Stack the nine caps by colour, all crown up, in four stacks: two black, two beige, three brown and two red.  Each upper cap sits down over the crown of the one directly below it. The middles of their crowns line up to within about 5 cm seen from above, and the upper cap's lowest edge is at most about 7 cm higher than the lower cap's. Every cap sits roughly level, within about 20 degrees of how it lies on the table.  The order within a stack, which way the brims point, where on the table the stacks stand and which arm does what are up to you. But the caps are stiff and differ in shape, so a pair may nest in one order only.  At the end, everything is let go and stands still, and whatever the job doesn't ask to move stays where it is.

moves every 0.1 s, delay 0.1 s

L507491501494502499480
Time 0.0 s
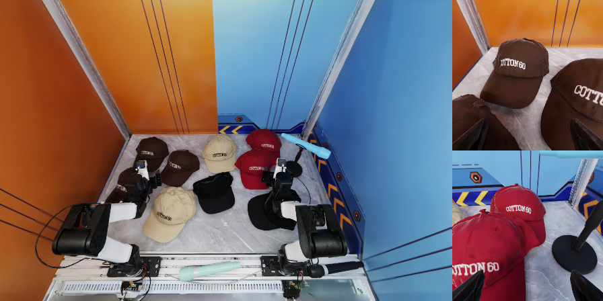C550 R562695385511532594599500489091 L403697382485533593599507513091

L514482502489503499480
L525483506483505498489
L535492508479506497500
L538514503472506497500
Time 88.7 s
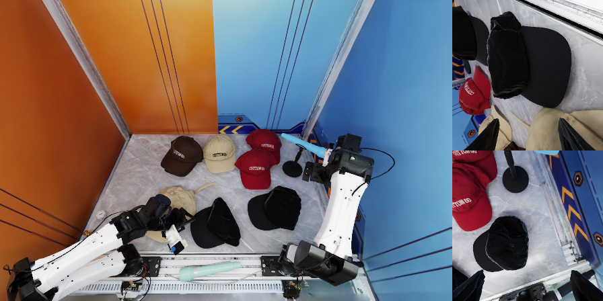C550 R588652343513591539594500467091 L462698319557579522429561465065

L484513506491496526500
L484510506492496526500
L483507507492496526500
L481505507492496527500
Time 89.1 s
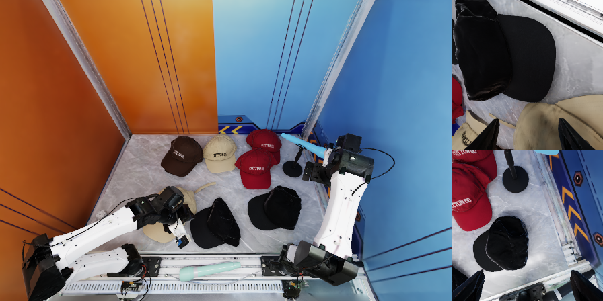C550 R588652343513591539594500467091 L461700321539591515419541458065

L477504509491496527500
L474503509490497526500
L476505504492498521500
L476509501493499517500
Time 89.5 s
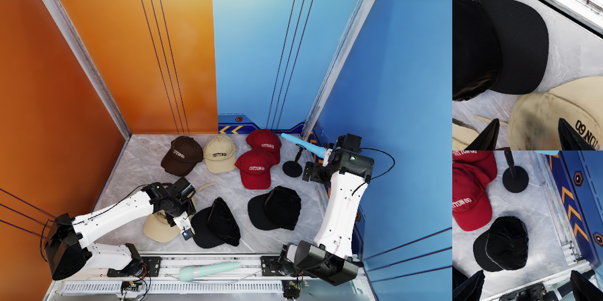C550 R588652343513591539594500467091 L459699326517598508414518453065

L478512498494500514500
L480513500495501513500
L483512502496501511500
L485511502497501510500
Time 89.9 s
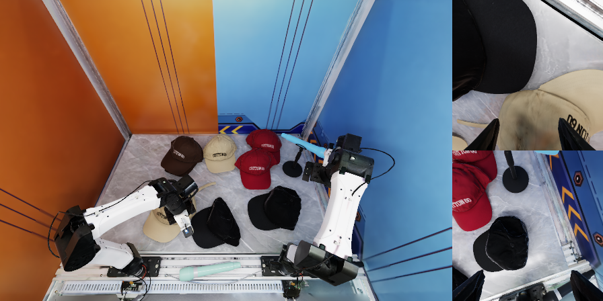C550 R588652343513591539594500467091 L456702327508600503412509453065

L486510502497500510500
L486510502497501510500
L487508502497500508500
L487506500498500507500
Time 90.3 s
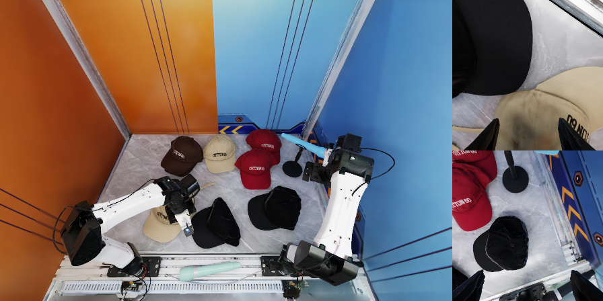C550 R588652343513591539594500467091 L456704328504600501412504453065

L488503499498500506500
L489503498498501506500
L489503498498501505500
L489503498498501505500
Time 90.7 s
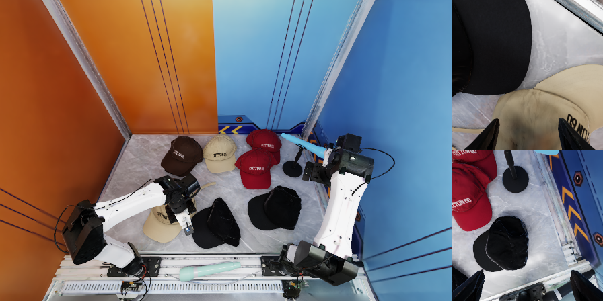C550 R588652343513591539594500467091 L455704328503600501412503453066

L489503498498500505500
L489503497498500505500
L490503497498500505500
L489503497498500505500
L489503497498500505500
L490503497498500505500
L490503497498500505500
L490503497498500505500
L489503497498500505500
L490503497498500505500
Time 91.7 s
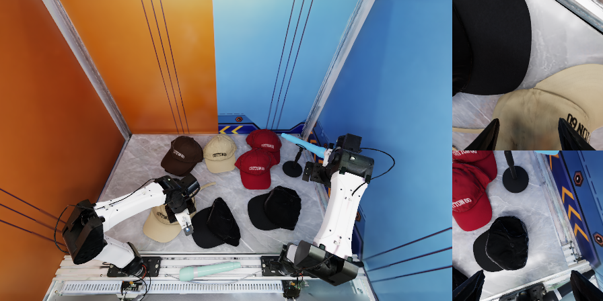C550 R588652343513591539594500467091 L455704328503600501412503453066

L490503498498500505500
L491503498498500505500
L492503498499500504500
L492502498499500504500
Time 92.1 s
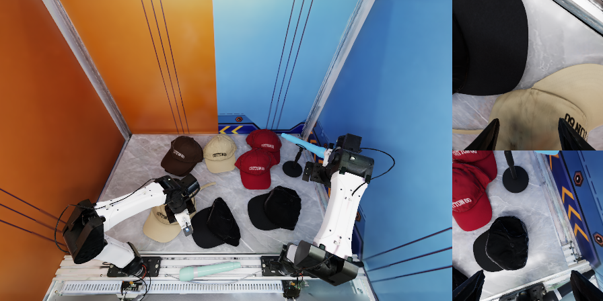C550 R588652343513591539594500467091 L454705328502600500412501453066

L493502498499500503500
L493502498499500503500
L493502498499500503500
L493502498499500503500
L493502498499500503500
L493502498499500503500
L494502498499501503500
L496502498
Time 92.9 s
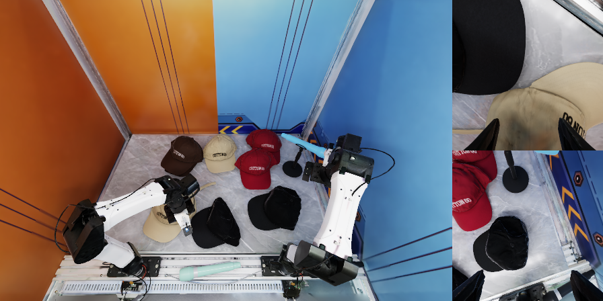C550 R588652343513591539594500467091 L453705328500600500412500452066

L497502498
L497502498
L498502499
L498509500
L498517501
L498523502
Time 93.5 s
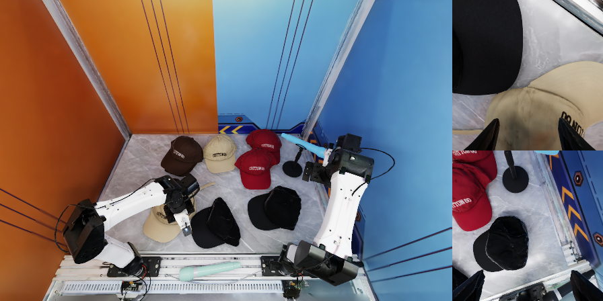C550 R588652343513591539594500467091 L453706328499600500412499453066

L498527502
L500523503
L501520504
L501517505
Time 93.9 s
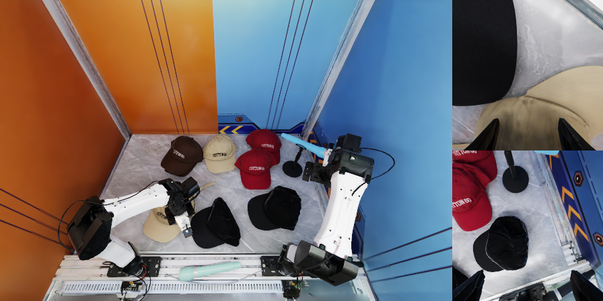C550 R588652343513591539594500467091 L452712328498600499412498453066

L500516506
L497512512500498500500
L495508518500496500500
L496505523500492500500
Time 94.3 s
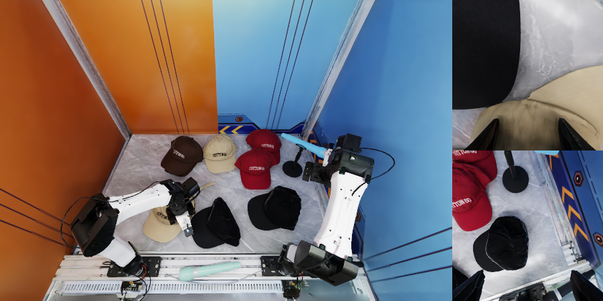C550 R588652343513591539594500467091 L451716330498600498413498452066

L500502527501489499500
L502500528502486499500
L502501528502484499500
L500501527501482500500
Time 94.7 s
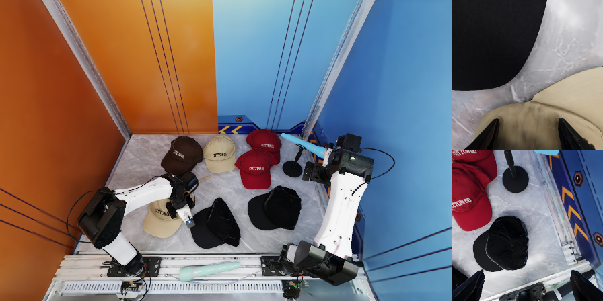C550 R588652343513591539594500467091 L450716339498600498419498441066

L498501527501482500500
L498501522501484500500
L497501517500487500500
L498501509500491500500
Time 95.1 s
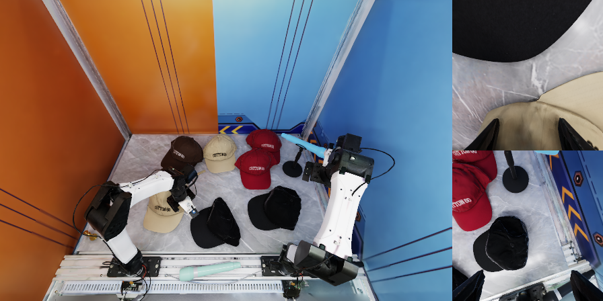C550 R588652343513591539594500467091 L450716346499600499429499430066

L499502505500494501500
L501497495499496501500
L503491489499497501500
L503480488
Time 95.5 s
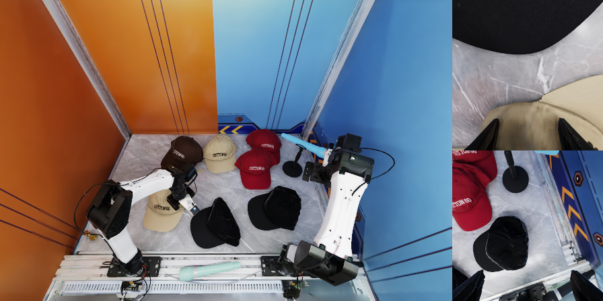C550 R588652343513591539594500467091 L449716347499600498432498427066

L503469489
L504458492
L503453491
L501467490
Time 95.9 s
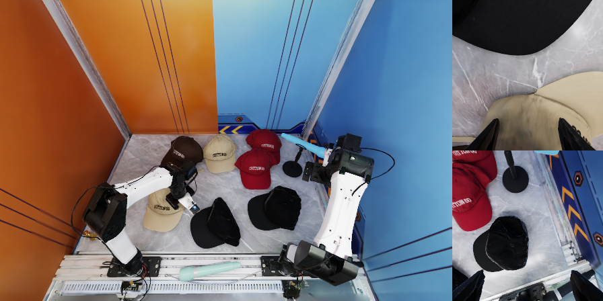C550 R588652343513591539594500467091 L450708345499600499432498426066

L499481490
L498493491
L500495494
L501495497
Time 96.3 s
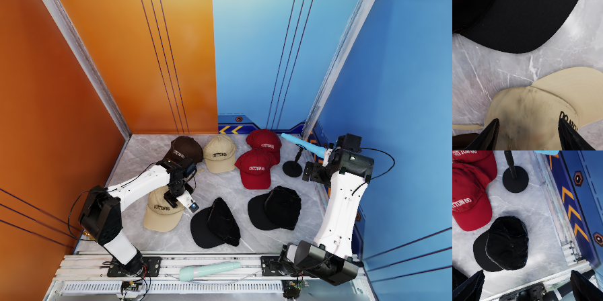C550 R588652343513591539594500467091 L450703344498600498433497426066

L502496498
L503496498
L503496498
L503495498
L503496498
L503496499
L502496499
L503495499
L503495499
L503495499
L503495499
L503496499
L502496499
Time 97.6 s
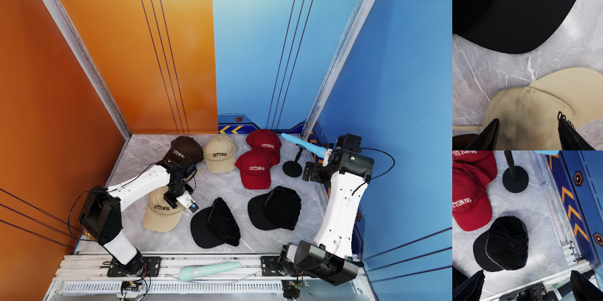C550 R588652343513591539594500467091 L450703343498600497433496426066

L501496499
L501496500
L501496500
L501496500
L501496500
L501496500
L501497500
L501498500
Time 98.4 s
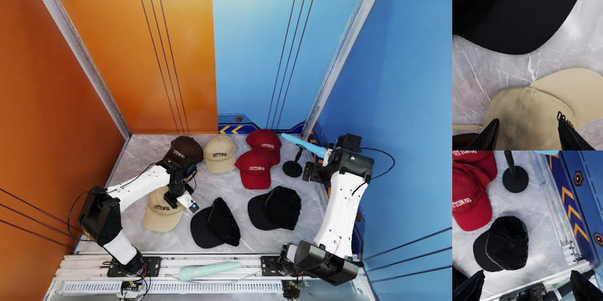C550 R588652343513591539594500467091 L450702343498600498433497426066

hold
hold
hold
R498497502501495498460 L498491500501495499500
R496493504503490495460 L496483500502489498500
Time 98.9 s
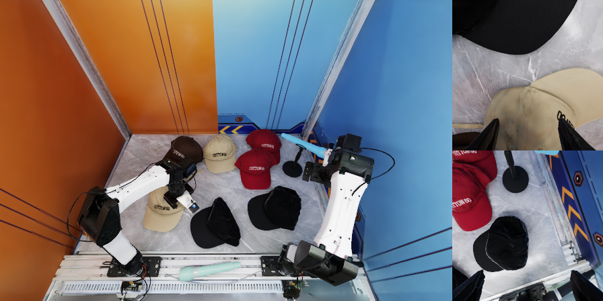C550 R588652343513591539594500467081 L450702343498600498434498425066

R490494508506485492473 L491476499503483496500
R484495511509480490494 L486474499503478496500
R478501514510477489500 L481478497502475495500
R477505517511476488500 L478482497501473495500
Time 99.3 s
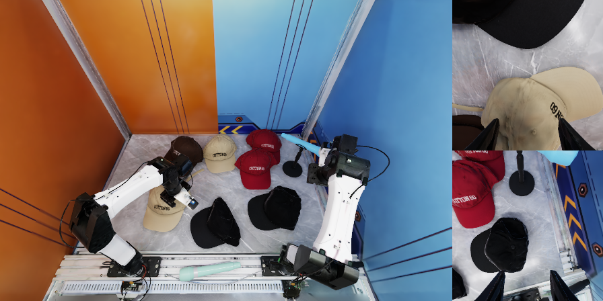C550 R584652344513589544598495480046 L448694343502600503445504417066

R476510522511476487500 L477486496501472495500
R476512524512476487500 L476490495500472495500
R476512526513477487500 L476494494499472494500
R477511527514477486500 L475497493499472494500
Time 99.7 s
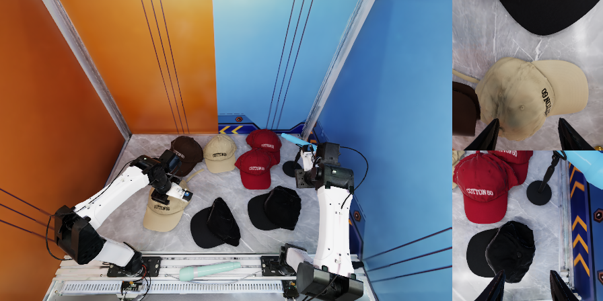C550 R575658348509584553599487505046 L441687343505599510470511405066

R476511528514478486500 L475498494499473494500
R475511528515478486500 L476498494500473494500
R475511529515478486500 L476498495500473494500
R475511529516478487500 L477498496500473493500
